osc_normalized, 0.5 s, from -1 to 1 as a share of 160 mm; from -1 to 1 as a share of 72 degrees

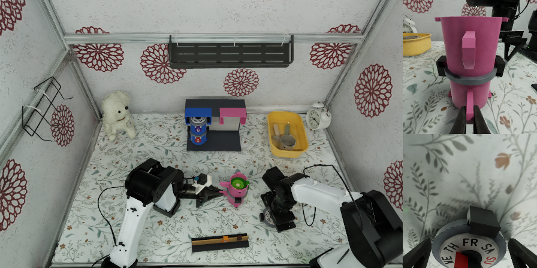R 204 -211 18, -1 0 -100, -96 -26 0, 94. L 292 -14 37, -4 -100 -7, -100 4 2, 7. Camera -124 62 897, 64 -1 -77, -2 -100 0

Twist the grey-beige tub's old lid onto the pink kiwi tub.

[-0.002, -0.001, 0.000, 0.003, -0.003, -0.003, -0.11, 0.000, 0.000, 0.000, 0.000, 0.000, 0.000, 1.00]
